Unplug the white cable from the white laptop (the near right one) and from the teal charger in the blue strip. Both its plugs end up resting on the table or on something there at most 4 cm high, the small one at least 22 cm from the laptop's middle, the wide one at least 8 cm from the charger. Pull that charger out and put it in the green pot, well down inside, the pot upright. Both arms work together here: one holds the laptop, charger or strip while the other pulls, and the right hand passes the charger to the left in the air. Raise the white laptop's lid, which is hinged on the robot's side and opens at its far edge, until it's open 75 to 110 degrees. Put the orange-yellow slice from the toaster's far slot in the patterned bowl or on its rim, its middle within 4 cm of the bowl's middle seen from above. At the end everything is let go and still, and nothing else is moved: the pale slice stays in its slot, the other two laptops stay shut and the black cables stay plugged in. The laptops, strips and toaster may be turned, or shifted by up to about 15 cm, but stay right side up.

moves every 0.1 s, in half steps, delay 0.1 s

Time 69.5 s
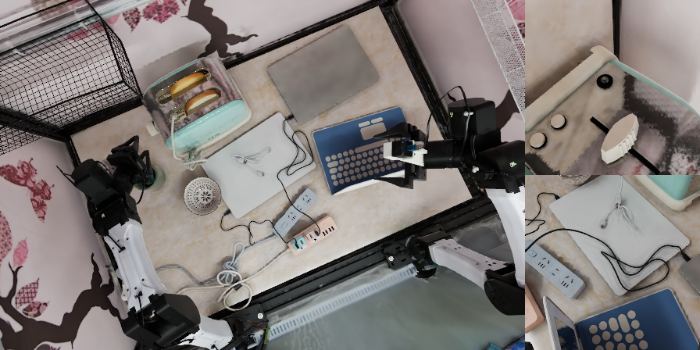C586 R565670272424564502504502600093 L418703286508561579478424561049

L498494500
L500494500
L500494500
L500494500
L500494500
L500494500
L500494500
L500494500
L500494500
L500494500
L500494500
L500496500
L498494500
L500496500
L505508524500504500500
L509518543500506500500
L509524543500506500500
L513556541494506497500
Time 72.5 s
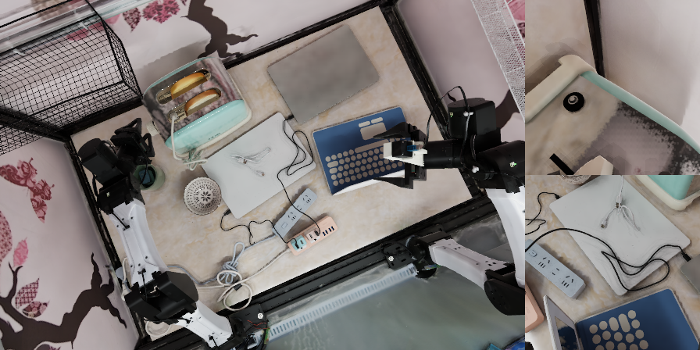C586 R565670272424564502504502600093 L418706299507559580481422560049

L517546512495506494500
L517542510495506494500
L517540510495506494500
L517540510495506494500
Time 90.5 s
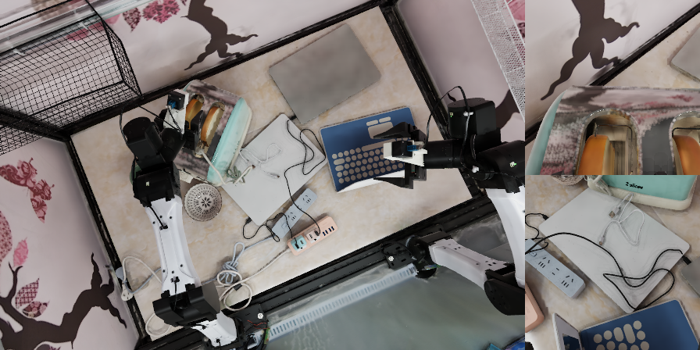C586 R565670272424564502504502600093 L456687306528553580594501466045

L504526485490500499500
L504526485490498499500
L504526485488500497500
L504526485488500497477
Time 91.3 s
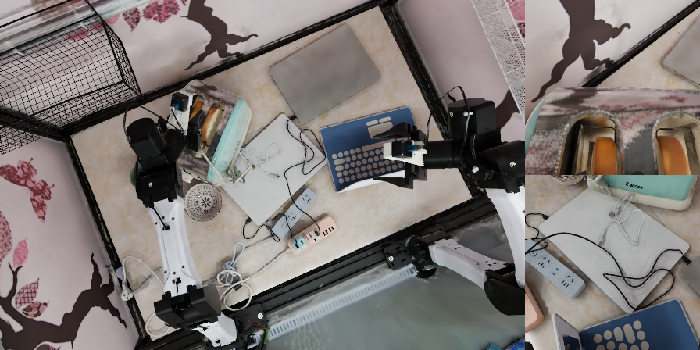C586 R565670272424564502504502600093 L459687305530553580593500464022

L491522495492496501500
L489520495492496501491
L489520495494496501491
L487520495494496501494
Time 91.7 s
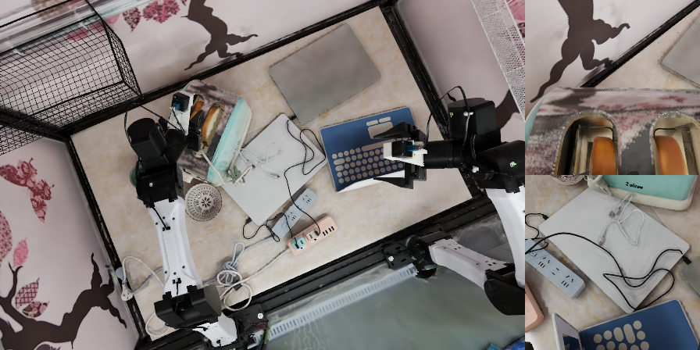C586 R565670272424564502504502600093 L459687305530553579593500464016

L492520497494498501500
L494520497494498499500
L494520497494498499500
L494520497494498499493
L494520497494498499493
L496520496494498499500
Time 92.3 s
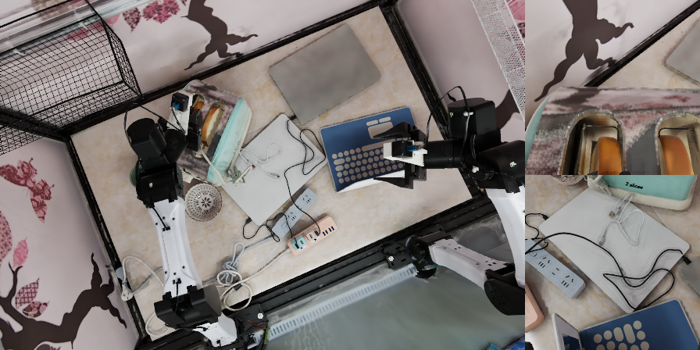C586 R565670272424564502504502600093 L458687305528553580594502466008

L500520496494500497500
L500518496494502497500
L502518496494502497500
L502518496494502497507
L502518496494502497500
L502518496494502497500
L502518496494502497500
L500518496494502497500
L500518496494500497500
L500518496494500497500
L500518496494500497500
L502508496488504499500
L504496498484508502500
L504488500478510502500
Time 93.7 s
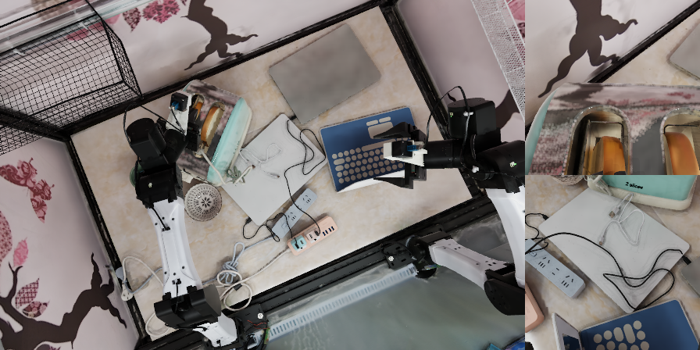C586 R565670272424564502504502600093 L457687305527556579594501467005

L508480499480512504500
L508480499488510503500
L506482497496508502500
L504482500502506502500
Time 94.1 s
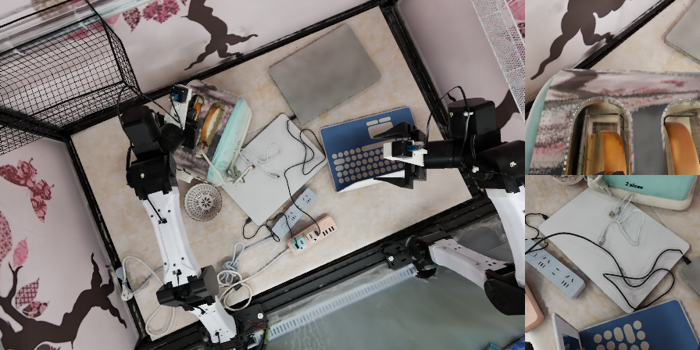C586 R565670272424564502504502600093 L457687304528566570593499464003

L505480506506506499500
L507480511510506497519
L507478511510506497519
L508478513512506497512
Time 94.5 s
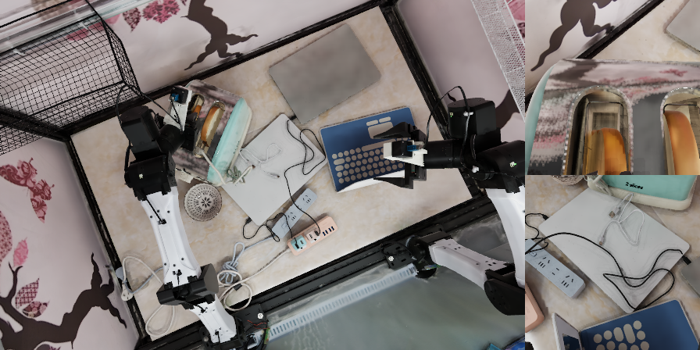C586 R565670272424564502504502600093 L456688303527568568593499464016

L510480513510506497500
L506480513510504499500
L503480512510502501500
L501480510510500503500
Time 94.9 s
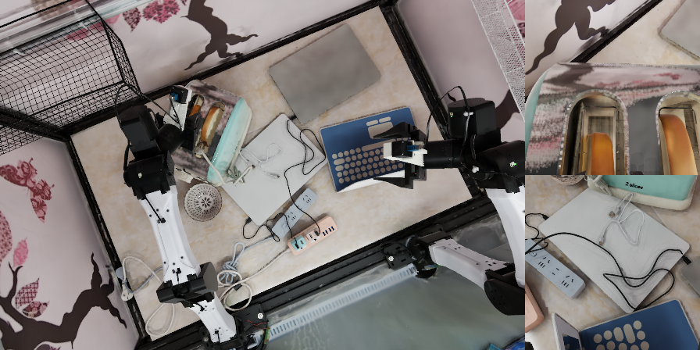C586 R565670272424564502504502600093 L457688303530567568593497462022

L501482508508500503500
L499482506508500503500
L498482502
L498484500
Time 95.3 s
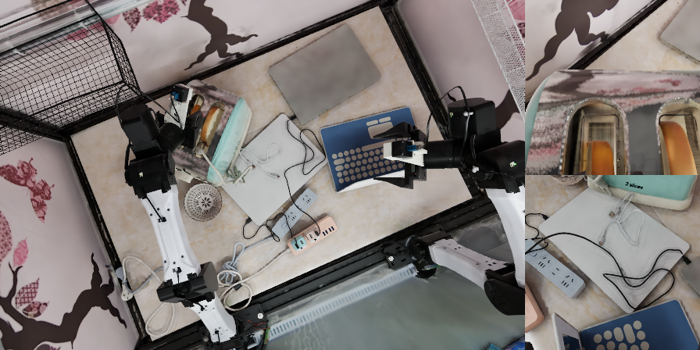C586 R565670272424564502504502600093 L458688304530565569592498462022

L498484498
L498484496
L499484494
L500484496
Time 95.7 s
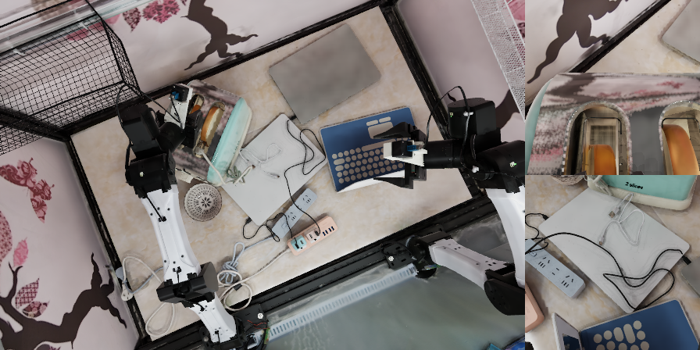C586 R565670272424564502504502600093 L457688305530565570592498462022

L498486496
L498490498
L498496498
hold
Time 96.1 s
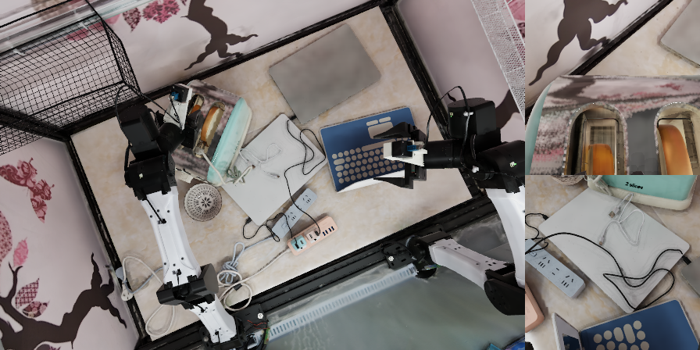C586 R565670272424564502504502600093 L458686304530564571592499461022

hold
hold
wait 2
L493502491
L486502483500498498500
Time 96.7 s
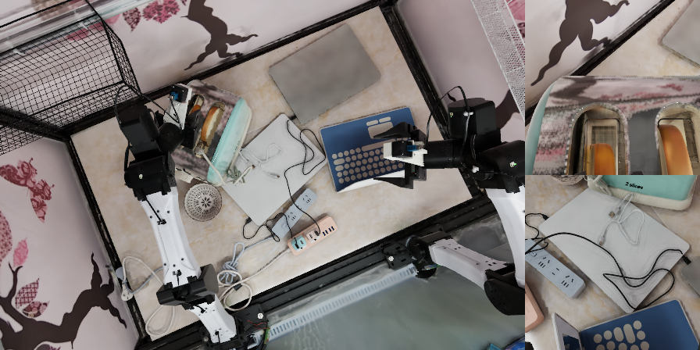C586 R565670272424564502504502600093 L457686304530564571592499462022

L481498476502498496500
L477490478508498495500
L477486489508498497500
L484486498510500497500
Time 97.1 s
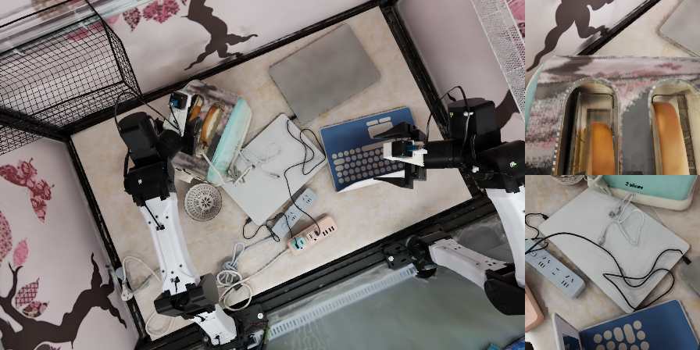C586 R565670272424564502504502600093 L456687300529566569593498463022

L493488507508502497500
L501494506506504495500
L500502504504504496500
L498510504504504496500
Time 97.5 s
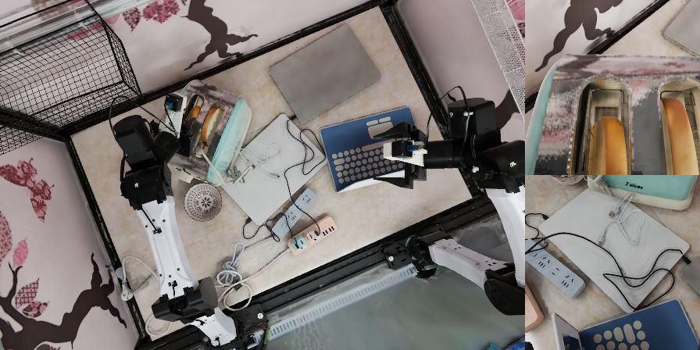C586 R565670272424564502504502600093 L455686300529564571593498464022

L498512504
L496518502
L496514502
L494514503
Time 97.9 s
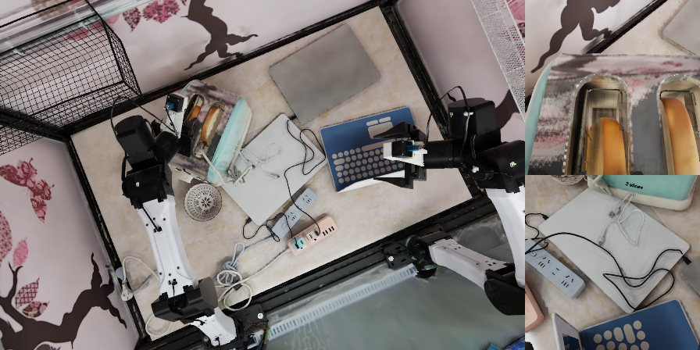C586 R565670272424564502504502600093 L455687300530563571593498463022

L494520501
L494526501
L494530499
L494528499
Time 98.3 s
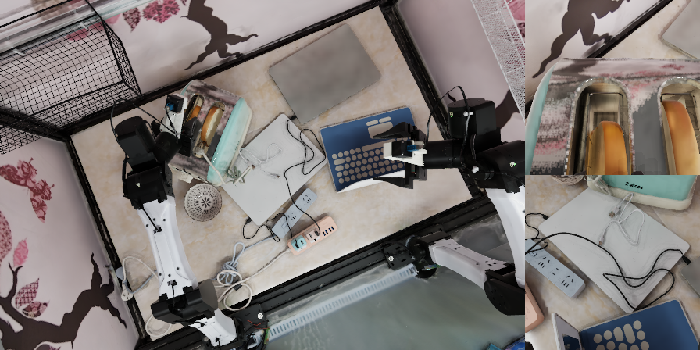C586 R565670272424564502504502600093 L455687300530561573593499462022

L494528499
L494528499494500499500
L494528499494498499500
L494528499494498499500
L494528499494498499500
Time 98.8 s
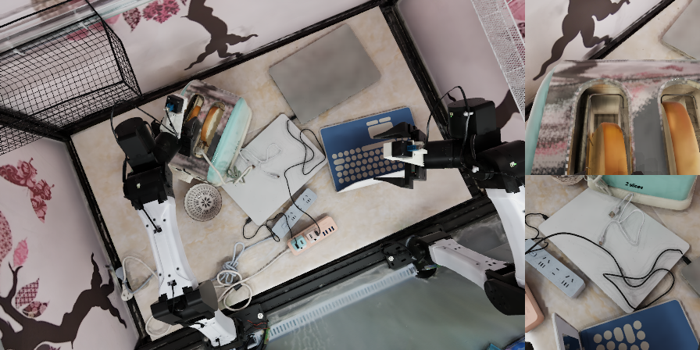C586 R565670272424564502504502600093 L455687301531561573592499462022

L494528497494498499500
L496528496492498499500
L496526496492498499490
L496528496492498499490
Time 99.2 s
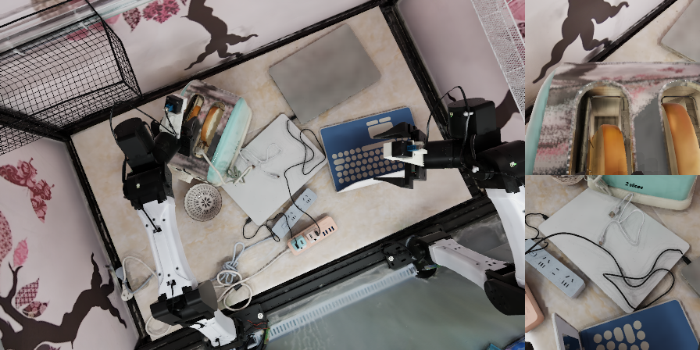C586 R565670272424564502504502600093 L455687301532560574592499461021

L496526496492498499494
L496524496492498501500
L500518498
L502514500
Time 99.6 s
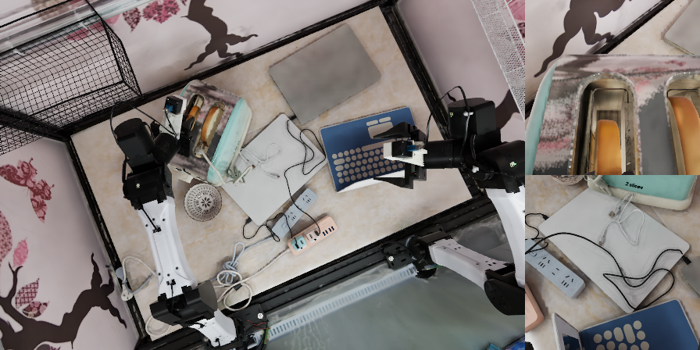C586 R565670272424564502504502600093 L454689300530561573593499463013

L504512500496500498493
L506510499498502496493
L506508499498502496495
L506508499498502496495
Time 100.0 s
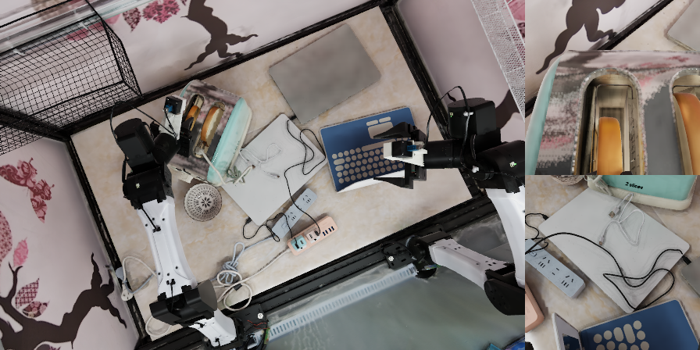C586 R565670272424564502504502600093 L454689300529562573593500463012

L506508499498502496495
L506508499
L506508499
L506508499
L504508500
L504508500
L504508498
L504508498
L504508498
L504508498
L502486496502500498490
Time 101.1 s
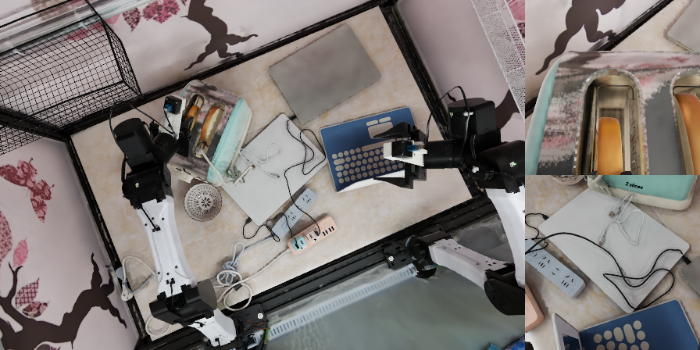C586 R565670272424564502504502600093 L454689300530562573593499463011

L499466494506500495490
L499442492508500495490
L499422490511500493490
L497392488519500492490
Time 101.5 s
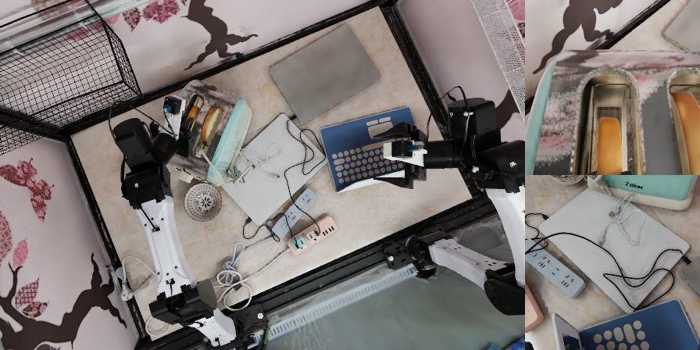C586 R565670272424564502504502600093 L454689300531562572593497462011

L493364489527500493490
L491332491538500494490
L491338495538500500490
L496356498536500502490
